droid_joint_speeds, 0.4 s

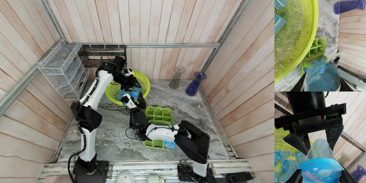R joints 62 115 66 67 60 -51, 356 56 267, 99 1 14, -7 -83 55, 57. L joints -17 123 136 -81 42 -27, 409 57 272, 7 -72 -69, -1 -70 72, 45. Camera -51 28 799, 63 4 -77, 6 -100 0

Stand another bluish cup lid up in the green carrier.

[0.00, 0.00, 0.00, 0.01, 0.00, 0.00, 0.83, 0.00, -0.02, -0.03, 0.02, 0.01, -0.01, 0.19]
